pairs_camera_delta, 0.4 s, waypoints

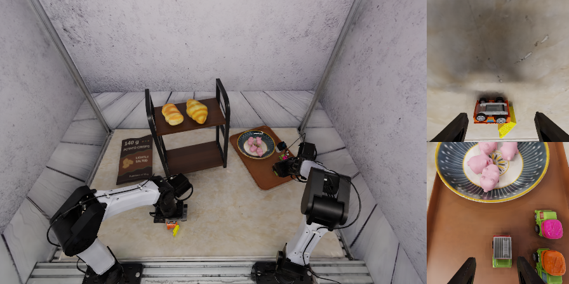R 315 116 986, -26 7 96, 92 -29 27, 45. L -163 319 844, 5 70 71, 100 -7 1, 73. Camera 886, -1 -66 -75

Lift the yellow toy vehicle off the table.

R: position x=+4 y=-15 z=-13 rotation rx=+1.8 ry=+0.4 rz=+0.6 grip=+1 | L: position x=-6 y=+12 z=+8 rotation rx=-1.0 ry=-1.4 rz=+0.4 grip=+1
